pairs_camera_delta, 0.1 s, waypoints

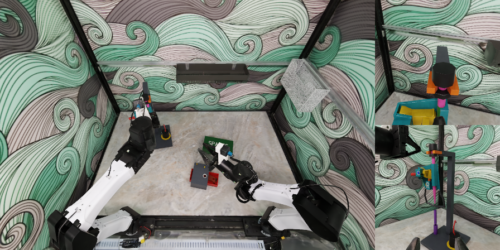R 66 99 707, -76 -62 19, 62 -60 50, 33. L -177 -64 688, -21 -72 66, 97 -22 8, 0. Camera 879, 0 -64 -77

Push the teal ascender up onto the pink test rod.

R: position x=+0 y=+0 z=+0 rotation rx=+0.0 ry=+0.2 rz=+0.2 grip=+1 | L: position x=+1 y=-12 z=+8 rotation rx=-4.0 ry=-2.1 rz=+2.5
